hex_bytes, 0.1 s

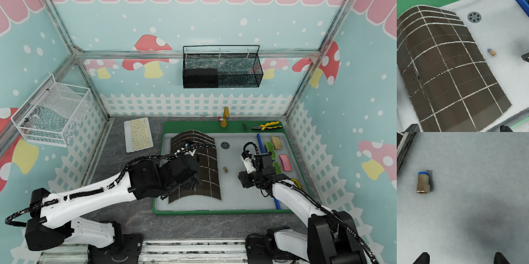R 230 803 406, -21 83 52, 94 2 35, 54. L -27 611 331, 31 71 64, 90 0 -43, 64. Camera 878, 1 77 64, 100 -2 0

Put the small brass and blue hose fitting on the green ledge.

8197C080B81282E7F36938008008008008008004E6
